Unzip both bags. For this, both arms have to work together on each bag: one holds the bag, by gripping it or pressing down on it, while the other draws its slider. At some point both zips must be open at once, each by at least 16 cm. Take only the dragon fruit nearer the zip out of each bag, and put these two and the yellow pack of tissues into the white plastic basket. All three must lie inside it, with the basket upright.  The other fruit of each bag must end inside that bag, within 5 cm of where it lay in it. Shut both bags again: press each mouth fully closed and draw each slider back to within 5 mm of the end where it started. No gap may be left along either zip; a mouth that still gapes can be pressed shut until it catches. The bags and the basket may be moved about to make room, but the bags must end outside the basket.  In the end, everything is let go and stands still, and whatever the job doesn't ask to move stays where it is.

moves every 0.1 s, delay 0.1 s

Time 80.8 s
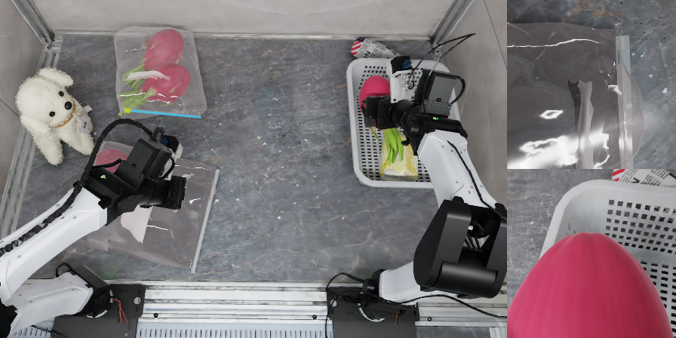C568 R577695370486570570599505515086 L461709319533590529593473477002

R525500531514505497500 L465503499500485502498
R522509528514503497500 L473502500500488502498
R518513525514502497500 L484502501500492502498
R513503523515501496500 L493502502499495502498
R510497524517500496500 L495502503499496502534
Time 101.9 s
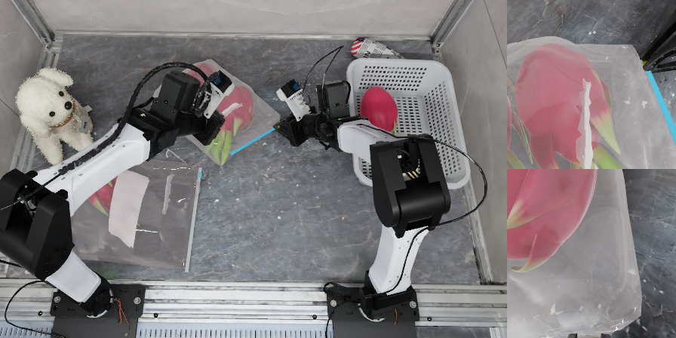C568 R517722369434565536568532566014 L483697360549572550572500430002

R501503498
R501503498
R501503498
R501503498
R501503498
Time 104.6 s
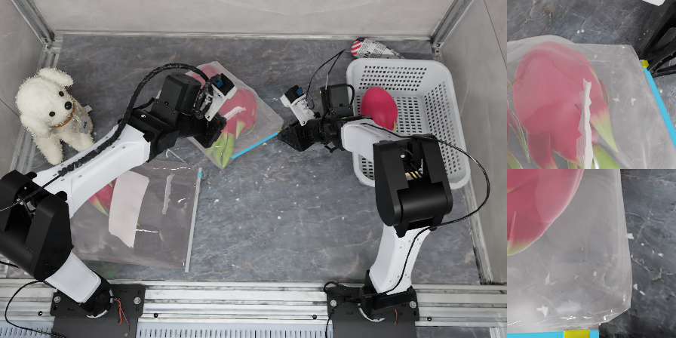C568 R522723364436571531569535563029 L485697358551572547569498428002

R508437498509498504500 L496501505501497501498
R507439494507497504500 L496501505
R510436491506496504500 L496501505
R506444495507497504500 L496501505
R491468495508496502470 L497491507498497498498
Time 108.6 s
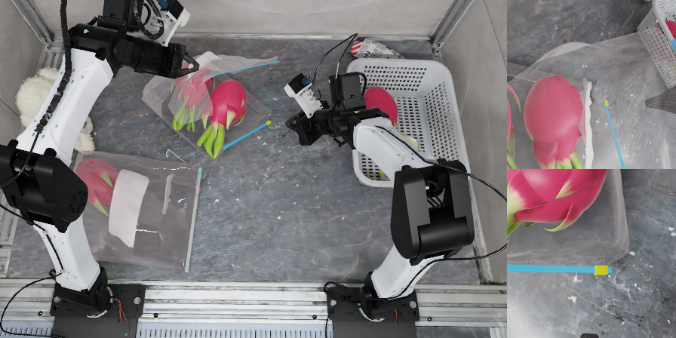C568 R523707362438570536568525568000 L471673377567567530571451449002

L500497501
L499498500
hold
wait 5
R491508509
R481515518
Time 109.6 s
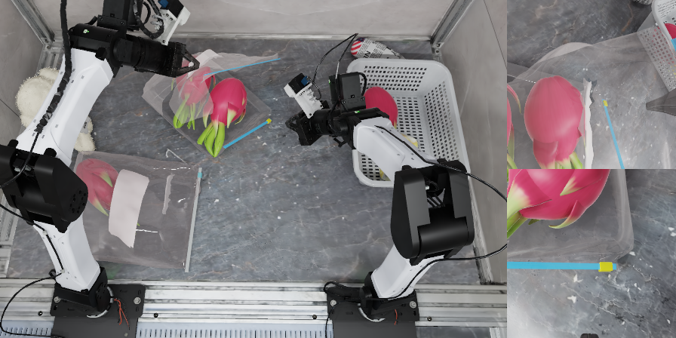C568 R523707362438570536568525568000 L472672378568567531571452449002

R477520522
R474528524
R475530525
R482522521
R482521520
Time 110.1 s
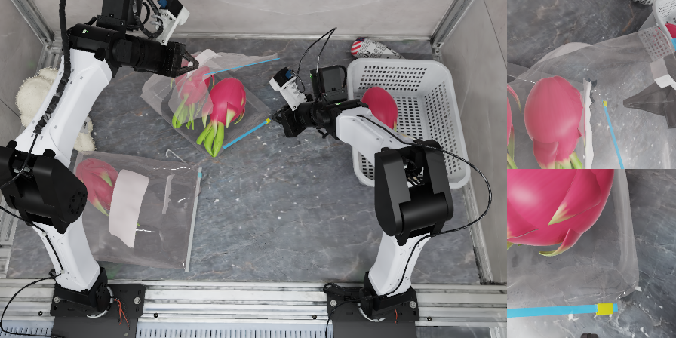C568 R514712370437569535567526569000 L471672378567567532572453449002

R481521520
R482526519
R486532513
R494535505
R499534504
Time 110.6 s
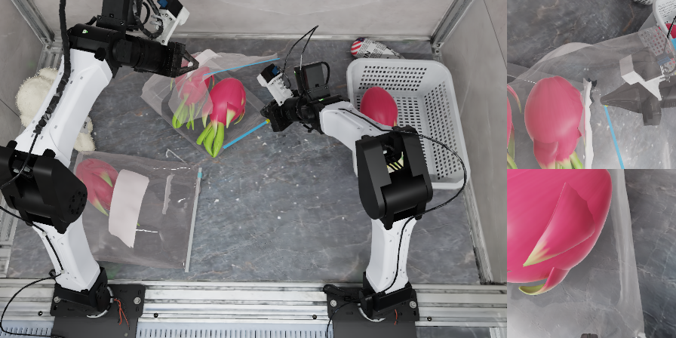C568 R508718377437569536568526569000 L471672378567567532572453449002

R500526503
R501524499
R502522496
R502522495498501498500
R502522495497501498500 L491499508496500497498
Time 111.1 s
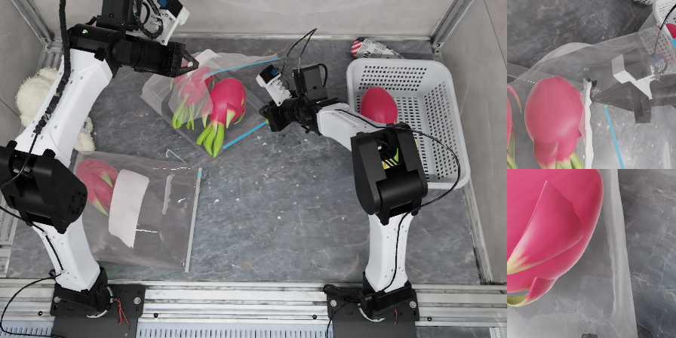C568 R507720379437568538568524570000 L471672378567567532572453449002

R502523494497501498500 L484498515493499494498
R502520494497501498500 L480498519491499492498
R502517493496500497500 L483507517492498494498
R503516492495500497500 L483515515491498496498
R503516491494500497500 L484516514492498497498
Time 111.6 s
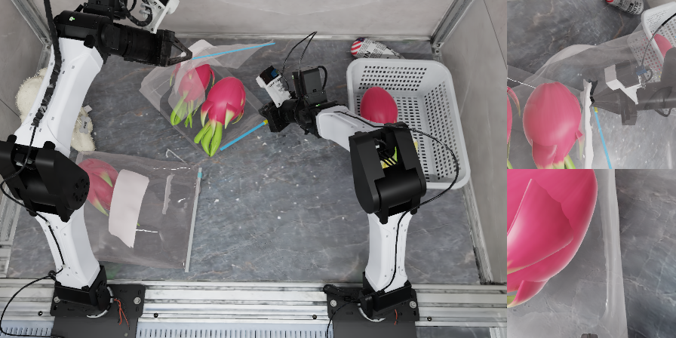C568 R507722380436566540568523570000 L468668381572563529567445451002

R503516491494500497500 L483516515492498497498
R503514492495500497500 L482518515492497498498
R503514491495500497500 L483519514492497499498
R503514491494500497500 L483519514492497499498
R503514491494500497500 L482519513493496499498
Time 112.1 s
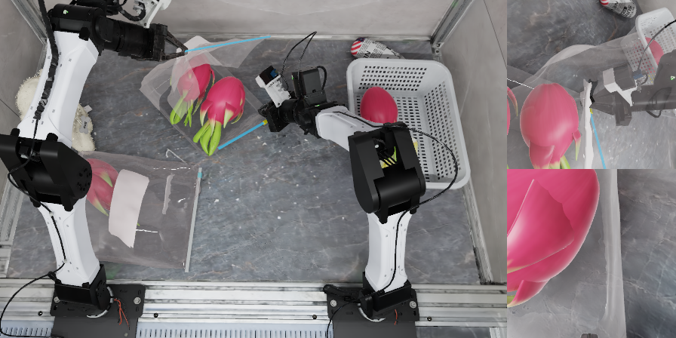C568 R506722380436566540568523570000 L466668384576560525564439453002

R503514491494500497500 L482519513493496500498
R504514491494500497500 L483519512493496501498
R504514491494500497500 L484520512494496502498
R504514491494500497500 L485520510494496502498
R504514491494500497500 L486520509495496503498
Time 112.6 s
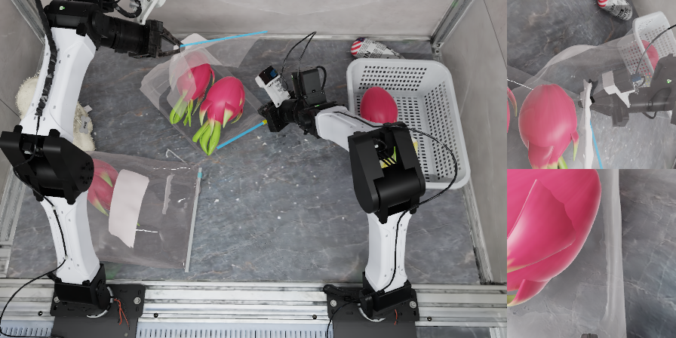C568 R506722380436565540568523570000 L464668386578558524562435455002

R504514491494500497500 L486520509495496503498
R504514491494500497500 L486520509495496503498
R504514491494500497500 L488519508495496503498
R505515490493500497500 L491514505496497503498
R505516489492500497500 L495508502498498502498
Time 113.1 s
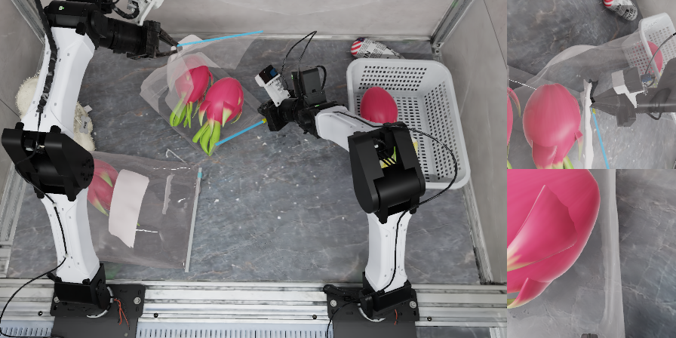C568 R506721381436564541567522571000 L462670387578558523562434457002

R505517488492500497500 L497507501498498503498
R505516489492500497500 L497507500498498503498
R505517489492500497500 L497507500498498502498
R505516489492500497500 L497507500498498502498
R505516489492500497500 L497506500498498502498
R505517489492500497500 L497506500498499502498
R505516489492500497500 L497509500498499502498
R505516489492500497500 L497510499498499502498
R505516488492500497500 L497510500498499502498
R505517489492500497500 L497510500498499502498
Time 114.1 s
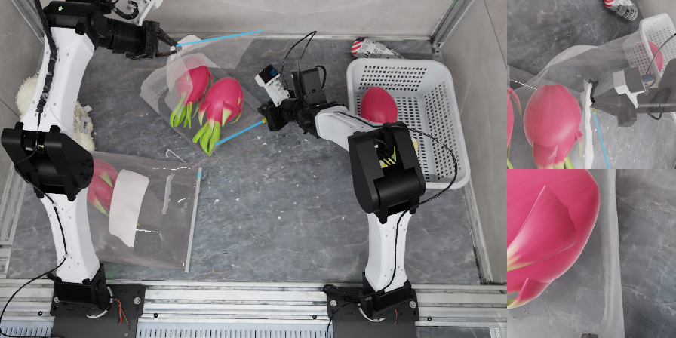C568 R506721381436564541567522571000 L462671387578558523562434457002

R505516489492500497500 L497509501498499502498
R505516489492500497500 L498509501498499502498
R507502487492500497500 L498509501498499502498
R508487486492500497500 L498509501498499502498
R511473483493500497517 L498509500498499502498
R513460481494500497517 L498510500498499502498
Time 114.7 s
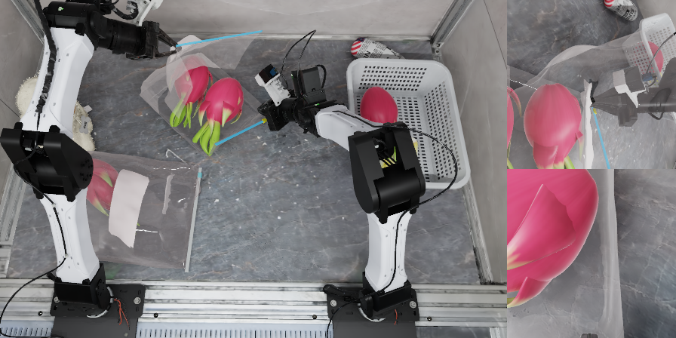C568 R506721380437566540568522570002 L462671387578558523562434457002

R512454483496500499512 L498509500498499502498
R506443488500500501525 L498508501498499502498
R499430496505501502525 L500507499497499501498
R496429505510501504513 L501507497496500500498
R493425511513501506500 L502507496496500500498
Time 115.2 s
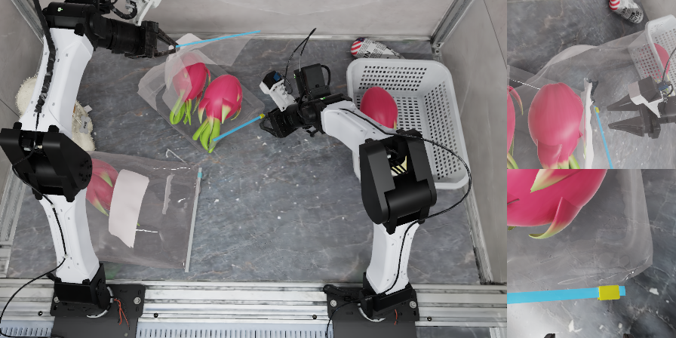C568 R511718370443577528571529564040 L461671389576559526564437456002

R489433512509507506507 L502507495495500499498
R487440512505514504507 L503506495495500499498
R484442513502519504510 L503506495495500499498
R484443513501522504507 L503506494495500499498
R485443515501525504510 L503506494495500499498
